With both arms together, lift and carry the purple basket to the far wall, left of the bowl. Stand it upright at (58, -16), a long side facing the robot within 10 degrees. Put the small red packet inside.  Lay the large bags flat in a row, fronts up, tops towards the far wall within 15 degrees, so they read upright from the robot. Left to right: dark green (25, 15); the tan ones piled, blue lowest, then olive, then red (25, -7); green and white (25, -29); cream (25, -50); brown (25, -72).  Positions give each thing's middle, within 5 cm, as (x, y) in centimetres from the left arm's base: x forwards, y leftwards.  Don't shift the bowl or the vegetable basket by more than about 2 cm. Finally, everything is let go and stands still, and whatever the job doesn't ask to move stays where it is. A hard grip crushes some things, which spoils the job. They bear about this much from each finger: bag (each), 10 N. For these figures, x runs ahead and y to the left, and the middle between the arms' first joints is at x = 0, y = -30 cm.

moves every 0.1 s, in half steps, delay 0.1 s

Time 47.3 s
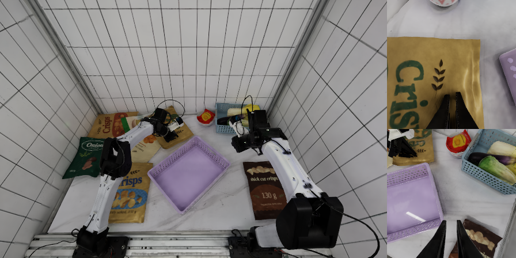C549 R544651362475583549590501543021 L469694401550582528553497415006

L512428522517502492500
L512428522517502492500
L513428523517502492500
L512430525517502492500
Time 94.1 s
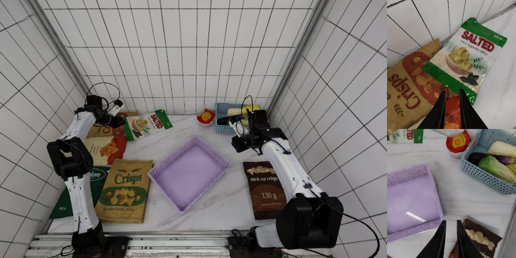C549 R545651362475583549590501543021 L391673414527579555587504451020

L537552517494508494500
L532548514494508494500
L530546513494506494500
L528544512493506496500
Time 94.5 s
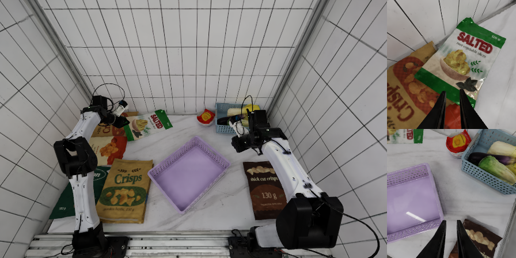C549 R545651362475583549590501543021 L395675417529579554586503448020

L528546509493506496500
L528546509493506496500
L524548507493504496500
L520544506493504496500
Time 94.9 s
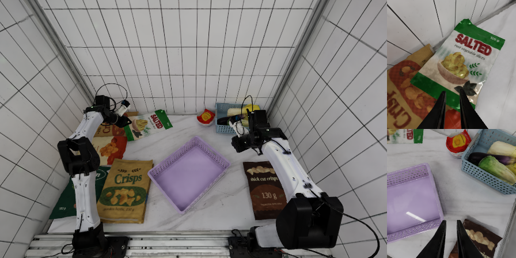C549 R545651362475583549590501543021 L398677418530579553585503447020

L515542503493502496500
L512538503495502497500
L512538501493502496500
L512538501493502496500
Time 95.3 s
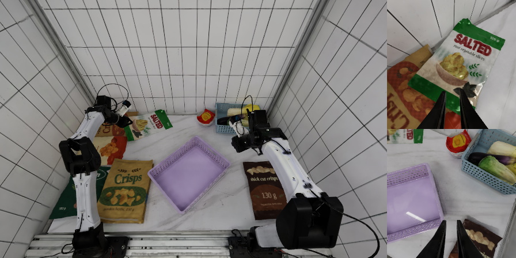C549 R545651362475583549590501543021 L398677418530579553584503446020

L512538501493502496500
L510534499495502497500
L510522499
L506506502
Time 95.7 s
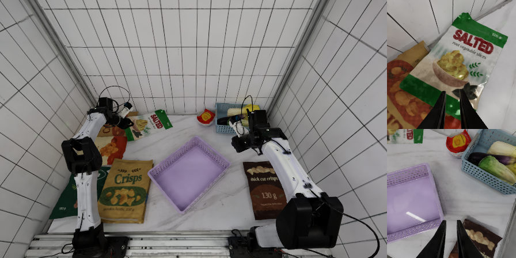C549 R545651362475583549590501543021 L399682418531580550584501446020

hold
hold
hold
hold
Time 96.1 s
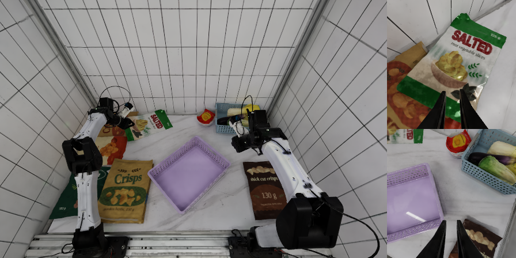C549 R545651362475583549590501543021 L400681418532580551584501445020

hold
L498504499
L501528496498500499500
L502546494499502497500
